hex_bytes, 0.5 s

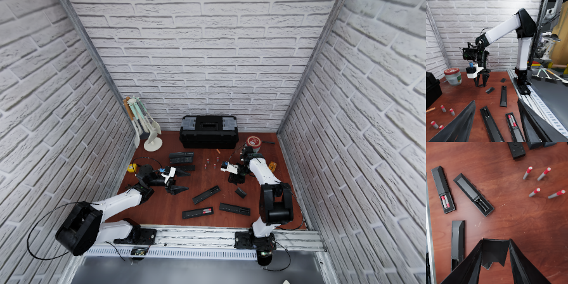R 101 820 403, -51 86 5, 22 7 97, 42. L -130 690 321, 100 0 -4, -4 -1 -100, 70. Camera 932, 0 77 64, 100 1 0

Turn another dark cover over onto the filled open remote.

AE462C79C888C6E781AE0800800800800800800417
